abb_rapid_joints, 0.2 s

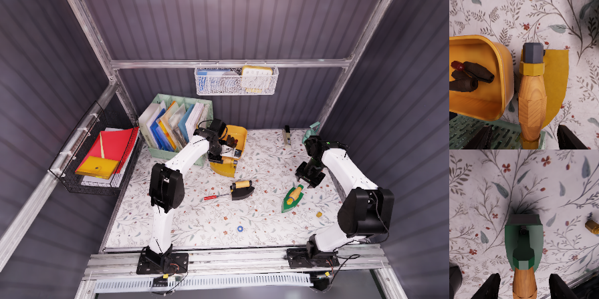R joints -2 90 76 -76 0 44, 275 -314 142, -1 0 -100, -72 -69 1, 42. L joints -28 122 113 -58 5 79, 441 53 145, 29 -27 -92, -90 26 -36, 59. Camera -118 57 883, 63 -2 -78, -4 -100 0
T_ROB_R: MoveAbsJ [-1.8,90.3,76.3,-76.0,0.3,44.0], vmax, fine, tool0;
T_ROB_R: g_MoveTo 42.5;
T_ROB_L: MoveAbsJ [-27.6,121.8,113.2,-58.0,5.0,79.5], vmax, fine, tool0;
T_ROB_L: g_MoveTo 59.4;

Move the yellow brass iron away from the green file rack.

T_ROB_R: g_MoveTo 43.6;
T_ROB_L: MoveAbsJ [-28.2,124.6,110.1,-52.2,4.7,79.0], vmax, fine, tool0;
T_ROB_L: g_MoveTo 59.6;
